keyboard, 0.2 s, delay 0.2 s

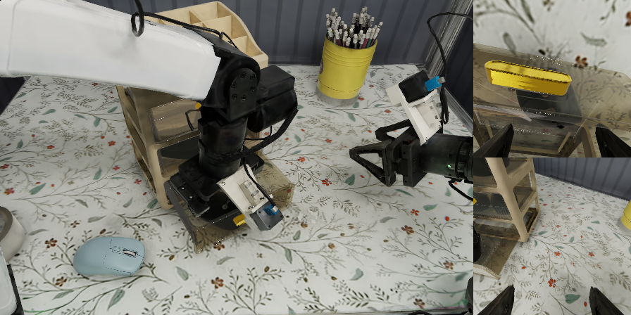R 223 363 401, -62 42 66, 74 4 67, 72. L -28 427 344, -9 99 14, -74 3 -68, 80. Camera 497, 1 70 71, 100 -1 0

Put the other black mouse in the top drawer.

R> x1 L> d1 f6 w6 j1
